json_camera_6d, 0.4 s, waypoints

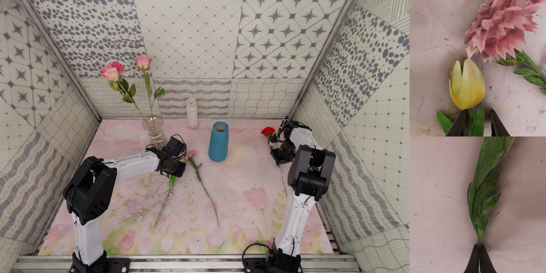R 369 133 911, 0 64 77, 98 -15 13, 4. L -124 165 879, 18 36 92, 93 25 -28, 31. Camera 800, 1 -63 -77
{"right": {"position": [0.369, 0.133, 0.911], "rotation": [-0.203, -0.755, 0.624, 0.979, -0.154, 0.132], "gripper": 0.004}, "left": {"position": [-0.124, 0.165, 0.879], "rotation": [0.327, -0.901, 0.286, 0.928, 0.249, -0.276], "gripper": 0.031}}

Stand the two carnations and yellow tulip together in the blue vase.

{"right": {"position": [0.365, 0.136, 0.919], "rotation": [-0.194, -0.760, 0.620, 0.981, -0.148, 0.125], "gripper": 0.000}, "left": {"position": [-0.124, 0.174, 0.884], "rotation": [0.334, -0.890, 0.312, 0.925, 0.246, -0.289], "gripper": 0.000}}
